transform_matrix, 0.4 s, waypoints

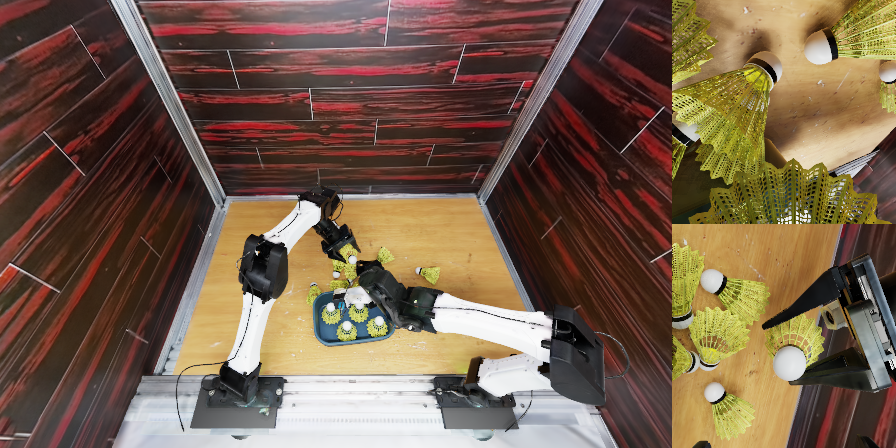R 264 -18 190, 77 31 -55, 50 24 83, 64. L 372 12 125, -24 -59 -77, 35 -79 50, 53. Camera -118 45 884, 63 2 -77, 0 -100 -2
right matrix: -0.396 0.497 0.772 0.264 0.918 0.243 0.314 -0.018 -0.032 0.833 -0.552 0.190; gripper: 0.064
left matrix: 0.904 0.352 -0.243 0.372 0.149 -0.792 -0.592 0.012 -0.401 0.499 -0.768 0.125; gripper: 0.053

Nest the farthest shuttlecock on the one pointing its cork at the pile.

right matrix: -0.402 0.383 0.831 0.277 0.906 0.298 0.301 -0.014 -0.132 0.874 -0.467 0.192
left matrix: 0.900 0.363 -0.243 0.368 0.143 -0.770 -0.622 0.015 -0.412 0.525 -0.744 0.140; gripper: 0.048
